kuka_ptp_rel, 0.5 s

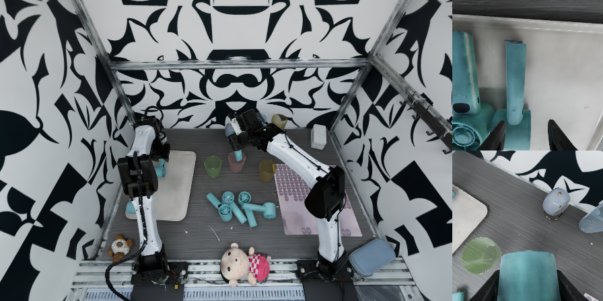R joints 37 121 119 -45 6 1, 470 13 226, 61 32 -73, 52 -85 6, 53. L joints 8 136 126 -75 1 9, 474 369 73, 6 -1 -100, -1 -100 1, 44. Camera -119 66 887, 62 -1 -78, -1 -100 0

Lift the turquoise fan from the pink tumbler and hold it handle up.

R: PTP_REL {A1 6.34, A2 -15.18, A3 -29.19, A4 28.01, A5 11.88, A6 13.16}
R: GRIP(39.8)
L: PTP_REL {A1 -3.74, A2 -7.58, A3 -5.08, A4 -2.22, A5 7.11, A6 -16.35}
L: GRIP(44.4)
